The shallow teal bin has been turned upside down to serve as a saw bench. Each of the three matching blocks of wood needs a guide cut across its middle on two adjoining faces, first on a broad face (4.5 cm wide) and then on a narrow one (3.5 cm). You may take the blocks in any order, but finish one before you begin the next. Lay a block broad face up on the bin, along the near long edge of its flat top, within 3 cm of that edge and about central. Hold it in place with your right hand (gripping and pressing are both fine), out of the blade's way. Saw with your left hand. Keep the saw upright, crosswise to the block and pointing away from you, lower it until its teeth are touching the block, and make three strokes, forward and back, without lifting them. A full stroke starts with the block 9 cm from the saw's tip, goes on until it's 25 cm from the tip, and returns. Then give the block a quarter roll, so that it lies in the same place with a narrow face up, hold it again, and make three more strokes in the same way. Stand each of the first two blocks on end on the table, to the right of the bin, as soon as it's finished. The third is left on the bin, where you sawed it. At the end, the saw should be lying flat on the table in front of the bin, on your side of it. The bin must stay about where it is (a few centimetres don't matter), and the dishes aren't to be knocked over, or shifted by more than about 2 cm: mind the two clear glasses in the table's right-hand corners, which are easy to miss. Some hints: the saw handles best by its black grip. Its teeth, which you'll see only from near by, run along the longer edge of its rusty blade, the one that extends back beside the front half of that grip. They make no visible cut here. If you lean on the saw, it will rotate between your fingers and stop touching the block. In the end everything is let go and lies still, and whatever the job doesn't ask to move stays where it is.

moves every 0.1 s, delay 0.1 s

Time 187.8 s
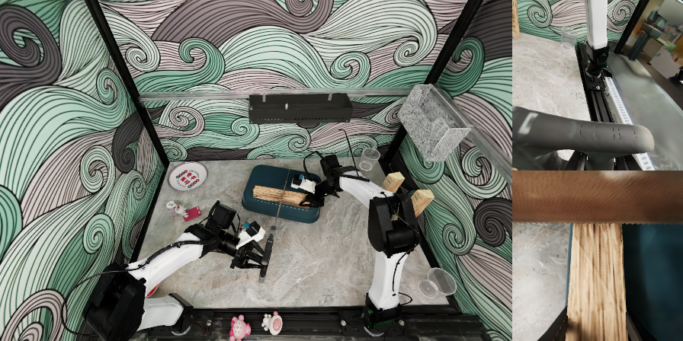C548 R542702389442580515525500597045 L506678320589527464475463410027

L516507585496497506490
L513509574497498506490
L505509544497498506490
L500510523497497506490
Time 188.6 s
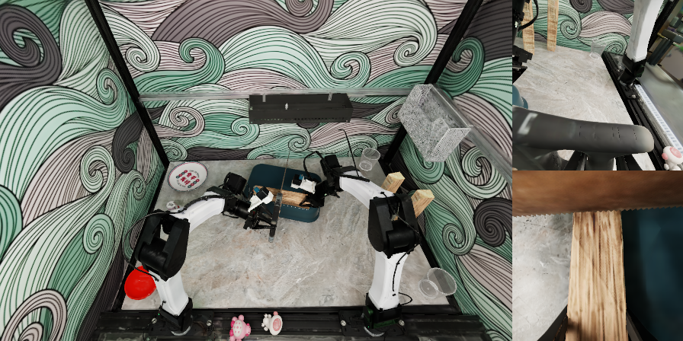C548 R542702389442580515525500597045 L512679346591527468478468408027

L475502404491497507490
R500499502 L478503408492498505490
R501499502 L484504435493498504490
R500500502 L489505457497498504490
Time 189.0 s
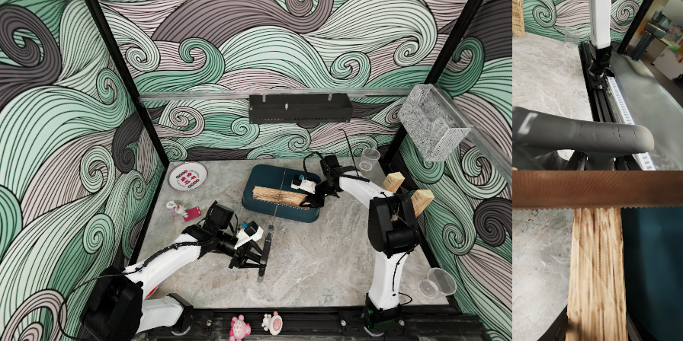C548 R542702388442580515525500597045 L502678313590528466477464410027

R500500503 L498490487502497501490
R501499503 L503477503508497499490
R501499503 L504480510508497499490
R500499502 L505483511507497499490
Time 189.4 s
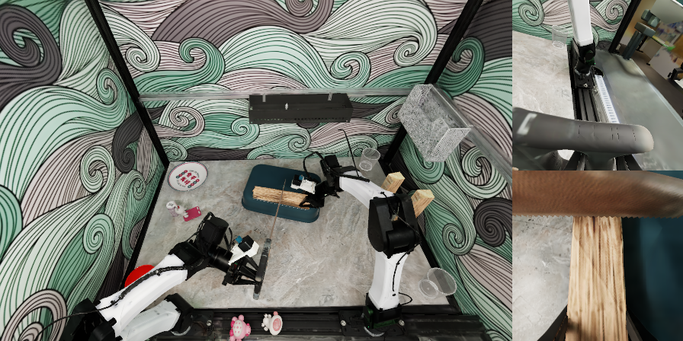C548 R542702388442580514525500597045 L500676304590527464475464410027

R500500502 L504489510507497500490
R500500502 L503493509506497500490
R500499502 L503493509506497500490
R500500502 L503493509506497500490
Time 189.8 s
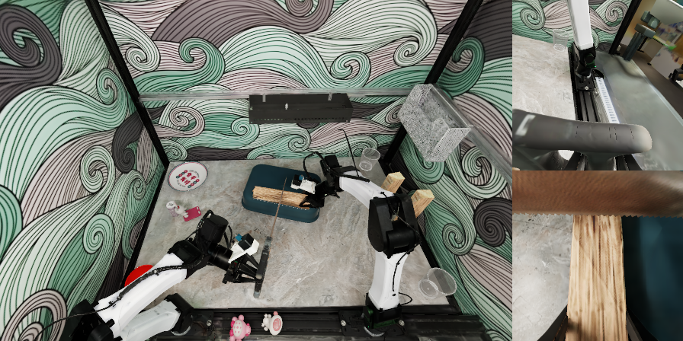C548 R542702388442580514525500597045 L501674305590527465475465410027

R500500502 L503493508505497500490
R500499502 L502494506504498500490
R500499502 L501497503
R500500502
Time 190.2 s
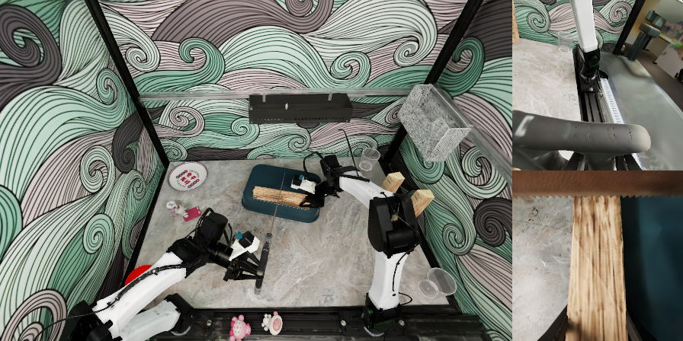C548 R542702388442580514525500597045 L501672307591528468478469408027

R500500502
R500500502
R500500502
R501500502 L500485499506500498490
R500500502 L500470500512500497490
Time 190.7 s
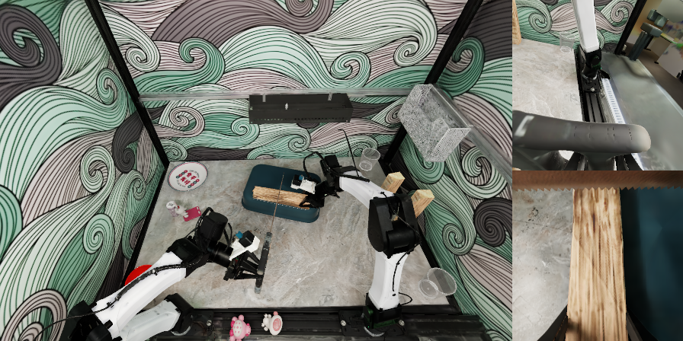C548 R542702388442580514525500597045 L501672307591529469478469407027

R500500502 L501464500515501496490
R498483503503500504490 L497464513516496496490
R496467505506499508490 L492472524514491497490
R497452506510499511490 L491489521507491500490
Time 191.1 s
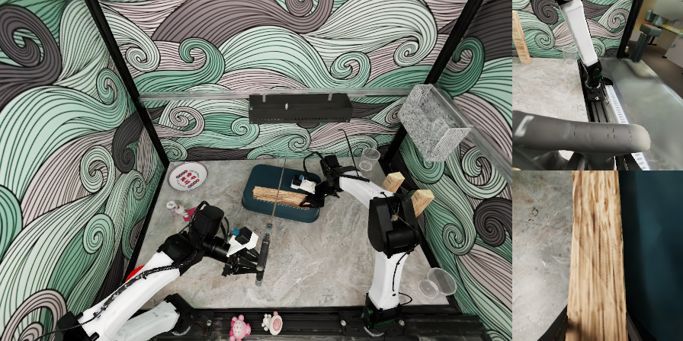C548 R542702388442580515525500597045 L501660308592528473477485404027

R497439507514499514490 L494499516502492502490
R498445507513499512490 L497505506499496502490
R502454508517500508490 L499504503
R504466508519501505490 L499502503
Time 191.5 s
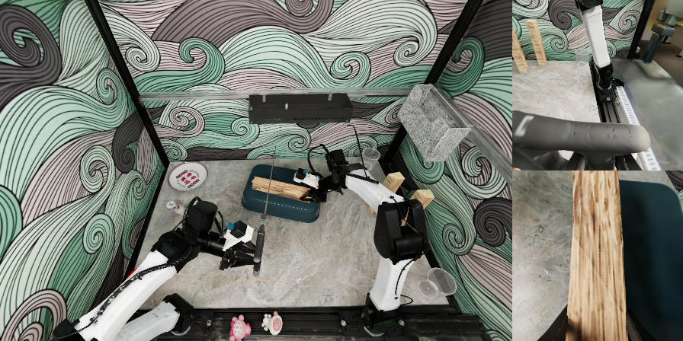C548 R542690390436573523525492597045 L500658312594529481484488402027

R508475508522502501490 L500502503
R512479510525503498490 L500502502
R515481513528505496490 L500502502
R518482515531506494490 L500502502
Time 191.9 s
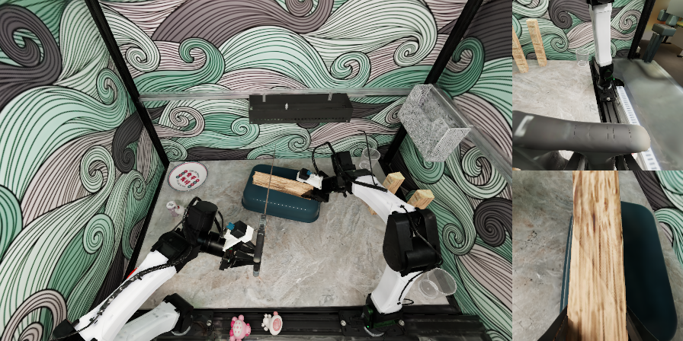C548 R543685389435567535525476594045 L500658312594529481484488402027

R520482515532507493490 L500502502
R521479517533508493490 L500502501
R522476518534508493490 L500502501
R522474519535509493490
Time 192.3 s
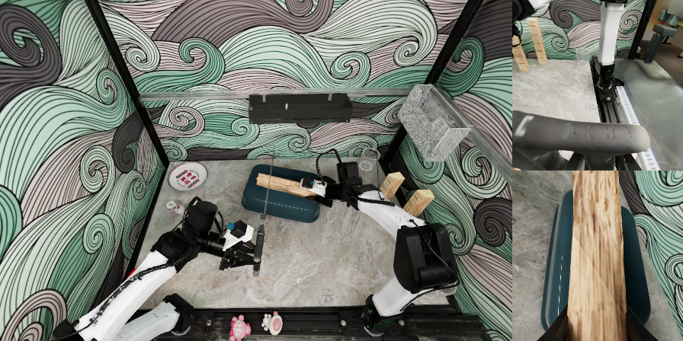C548 R547685388440561552526454585045 L499658312594530481485488402027

R522473519536509493490 L500502501
R522472519537509493490 L500502501
R523470519537510493490
R524468519538510493490
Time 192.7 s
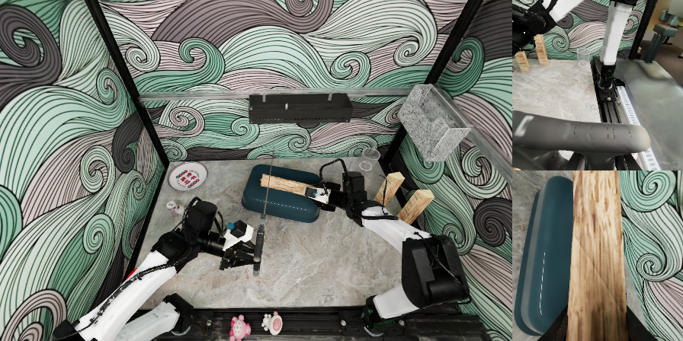C548 R552685388446548569525431568045 L499658313594529482485488402027

R524466518538511493490
R525464517539511493490
R525463516540511494490
R526462514540511494490
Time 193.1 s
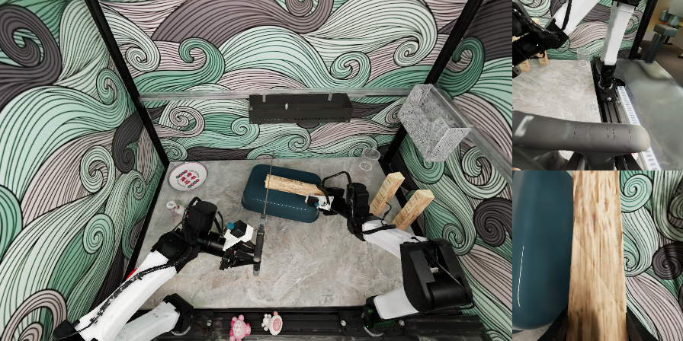C548 R556685388451536580521416550045 L499658313594529482485488402027

R527466513540512494490
R527474512539512493490
R524485511532511493490
R521489509526510493490
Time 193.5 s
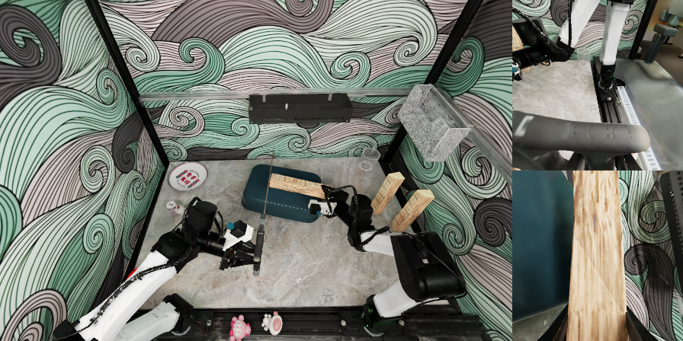C548 R560686389456517588516405526045 L499658313594529482485488402027

R517489508520509495490
R515491507516508495490
R514497507512508496490
R514503506508508496490
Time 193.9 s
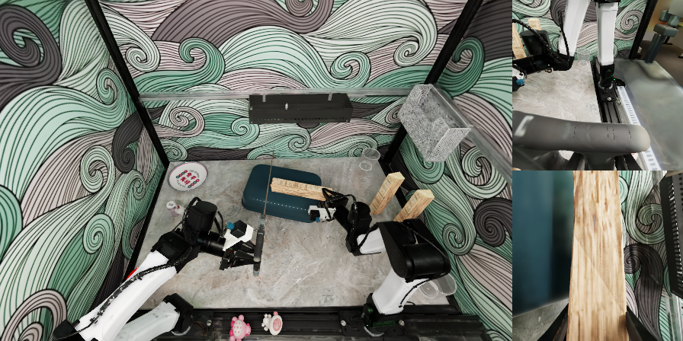C548 R561690389458511590509402517045 L499658313594529482485488402027

R513506505505507497490
R512504504504507498490
R512502504505506499490
R512497504505507499490
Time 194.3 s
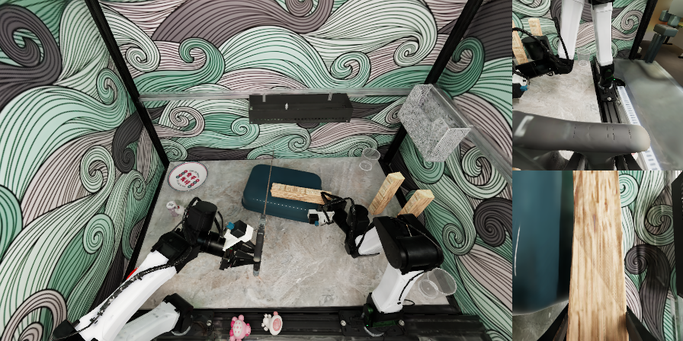C548 R562696389458514590505402518045 L499658313594529482485488402027

R511496504505506500490
R511495504505506500490
R510497504505506500490
R510500504504506500490
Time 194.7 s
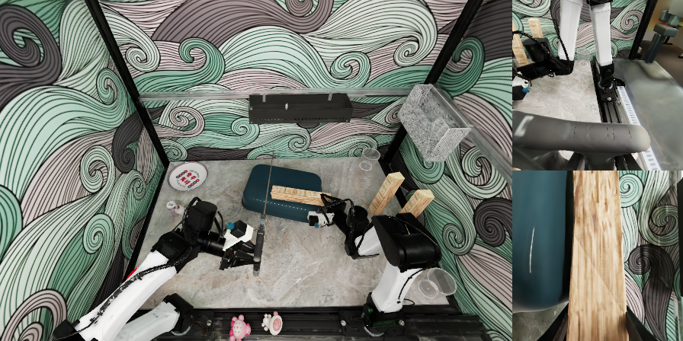C548 R562698388458516589504402519045 L499658313594529482485488402027

R510501504504506500490
R510499504504506500490
R510499504503506500490
R510499504503506500490
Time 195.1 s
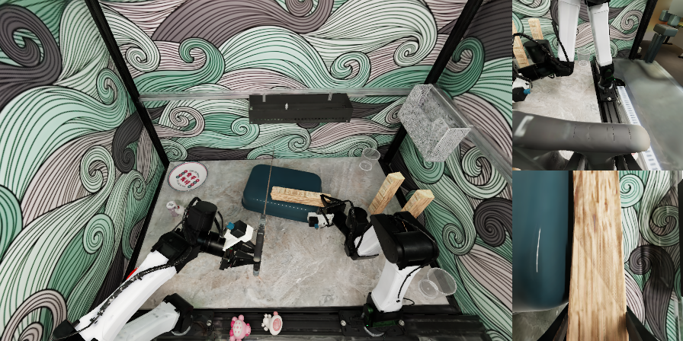C548 R562699388458516590504402519045 L499658313594529482485488402027

R510499504503506500490
R511499504503506500490
R510499504503506500490
R509499504502505500490
R509498504502505500490
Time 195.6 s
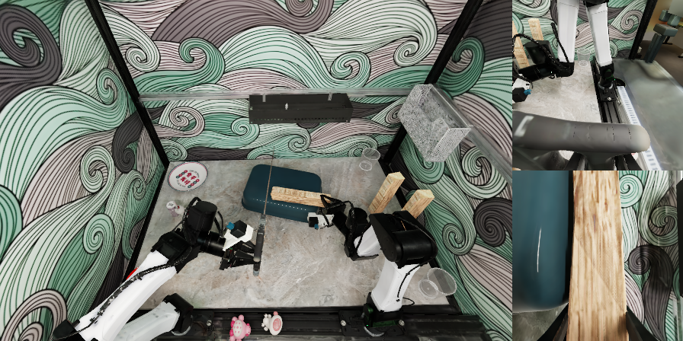C548 R562699388458515590504402518045 L499658313594529482485488402027

R509498504501505500490
R507498503501504500490
R504498502
hold
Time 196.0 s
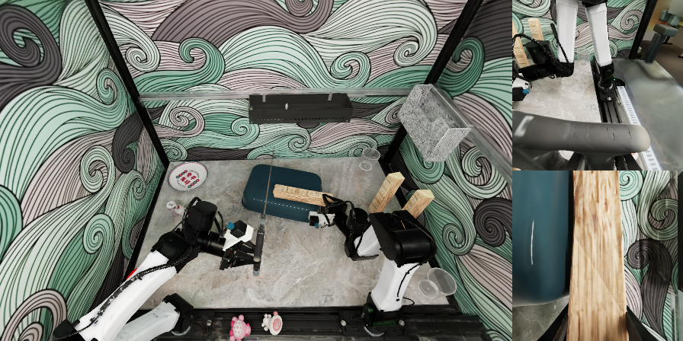C548 R564699389463514592504401517045 L499659313594529482485488402027

R498499500
R497499499
R497499499
R497499499
R497499499
R497499499
R498499499
R498499499
R498499499
R498499500500499500537
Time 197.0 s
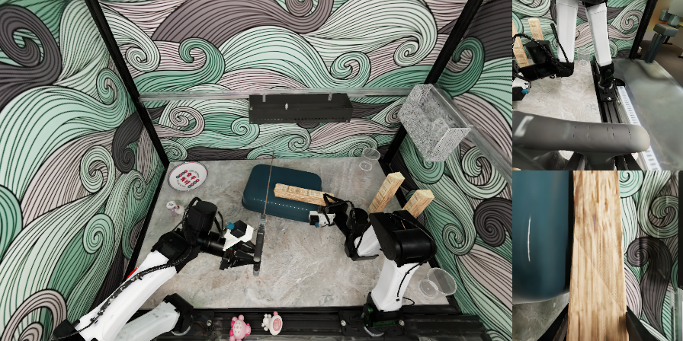C548 R565699389464514592504401516045 L499659313594529482485488402027

R499499500500499500537
R500500500500499500532
R500505499
R499507499497499500500
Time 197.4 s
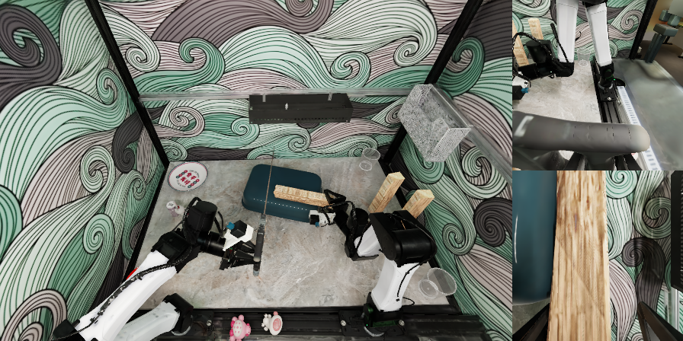C548 R565697389463511592504401513081 L499659313594529482485488402027

R499507499496500500500
R500507500496500500500
R507509490496500500500
R514509481495500500500
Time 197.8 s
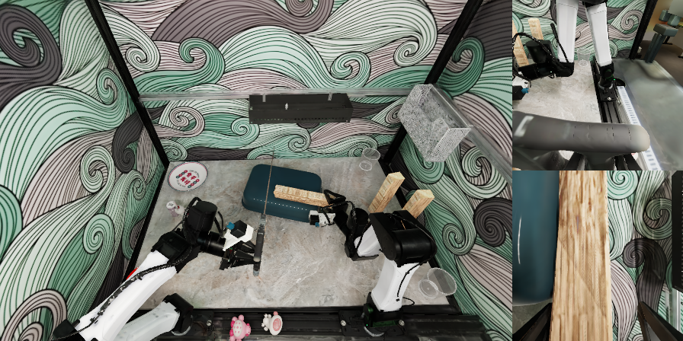C548 R565698389463512592504401514081 L499659313594529482485488402027

R518511475489499503500
R517509475484498505500
R510510480479497507500
R505518482474496508500
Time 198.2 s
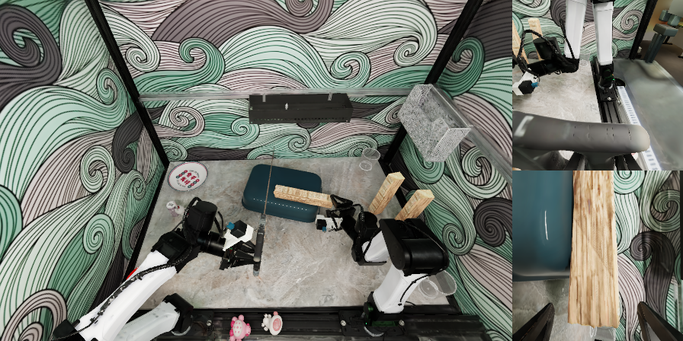C548 R571698383463518591507403522081 L499659313594529482485488402027

R503525484469495509500
R504523487467496510500
R503514490467497511500
R500508490467497511500
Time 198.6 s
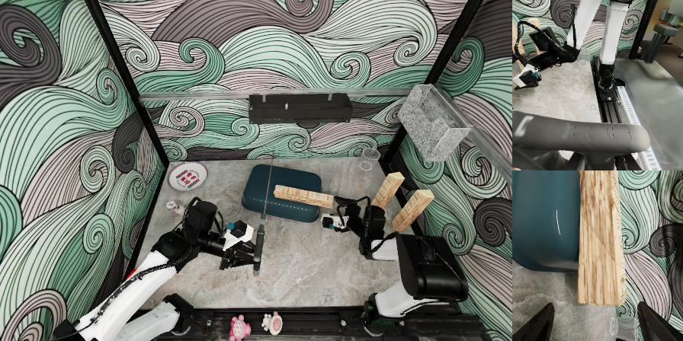C548 R573700381459534585513410543081 L499659313594529482485488402027

R497505489466497512500
R496503488465497512500
R494500488465497512500
R492497487465497512500
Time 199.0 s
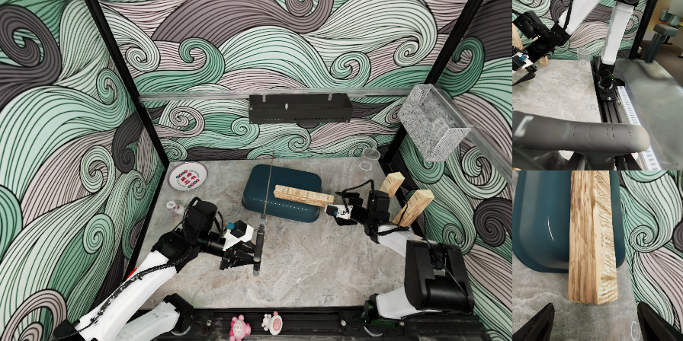C548 R574696383454550574520425563081 L499659313594529482485488402027

R490498487464497513500
R490502486463497513500
R490506484462498513500
R489504483462498513500
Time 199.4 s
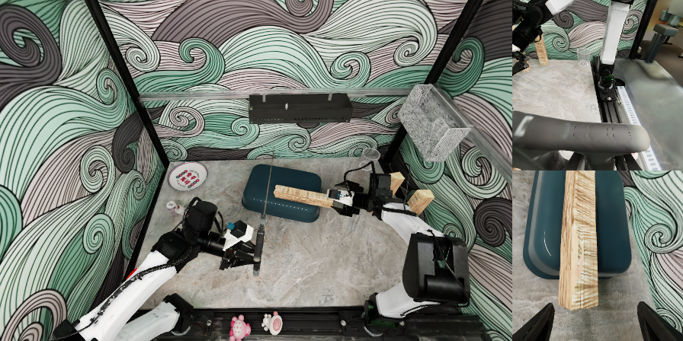C548 R573689385448561559524444579081 L499659313594529482485488402027

R489503483463497513500
R488503483463497514500
R489504484468498512500
R490505484473498511500
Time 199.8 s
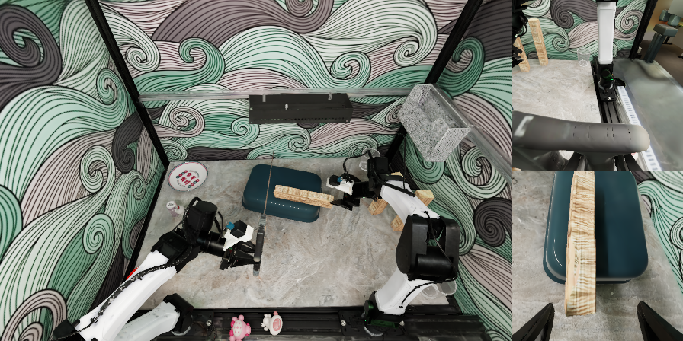C548 R571687387441570541526469591081 L499659313594529482485488402027

R492503485478498509500
R492502488481498509500
R493500491482499508500
R494500492483499508500
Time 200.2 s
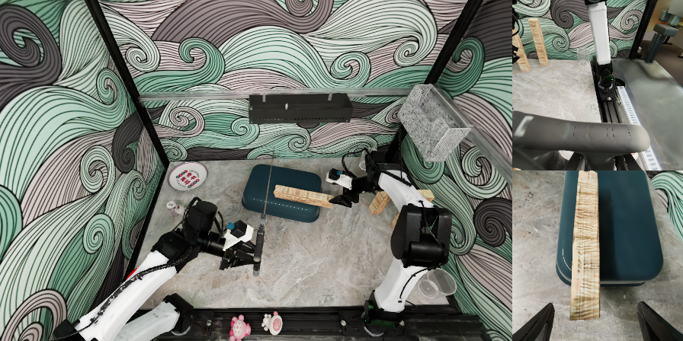C548 R570687388437572529527484595081 L499659313594529482485488402027

R494501490485499507500
R494502487488499506500
R495503486490499506500
R495502488491499505500
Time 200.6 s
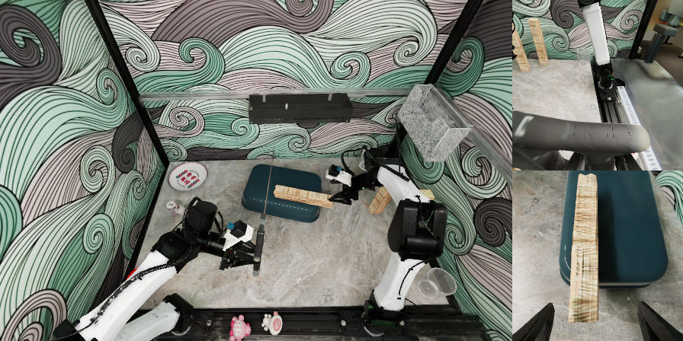C548 R569687389435572525527491596081 L499659313594529482485488402027

R496502489492499505500
R496502490492499505500
R497503491493499504500
R498501493495500503500
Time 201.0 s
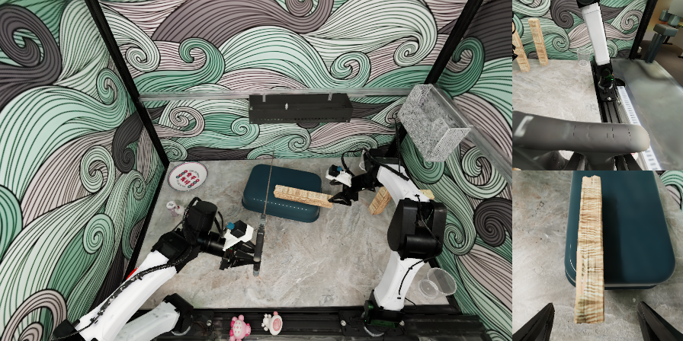C548 R569688387433571520527497596081 L499659313594529482485488402027

R498500495
R499499497
hold
hold
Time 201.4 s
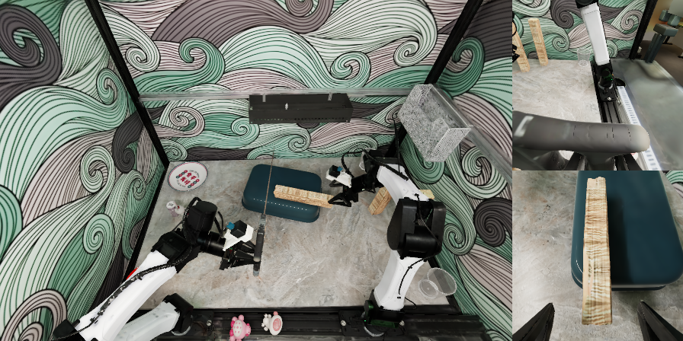C548 R568688386432571519527500596081 L499659313594529482485488402027

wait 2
R496510501
R492517503
R489522503
R491516505
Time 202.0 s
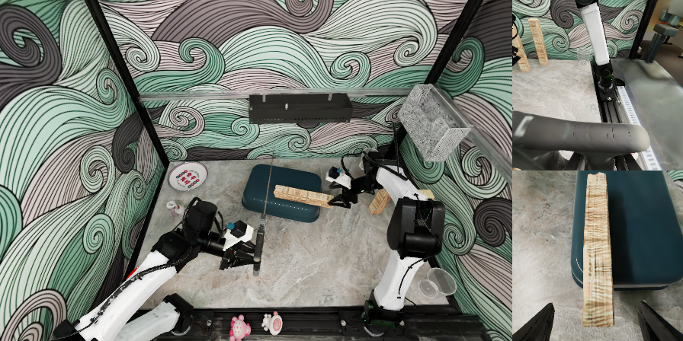C548 R568690386432571519527501596081 L499659313594529482485488402027

R490515505
R491515506
R491517504
R491517504
